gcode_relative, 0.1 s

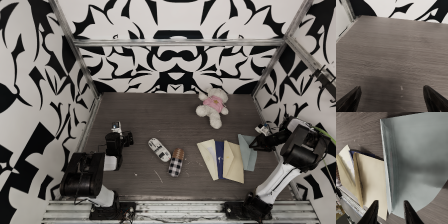R 297 -414 61, 5 56 -83, -10 -82 -56, 33. L 375 319 74, 89 7 -45, 10 -99 3, 88. Camera -123 66 904, 62 -1 -78, 0 -100 1

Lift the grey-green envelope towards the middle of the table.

T1 G91 G1 X0.0 Y3.0 Z-2.2 A0.0 B0.0 C0.0 S31.7
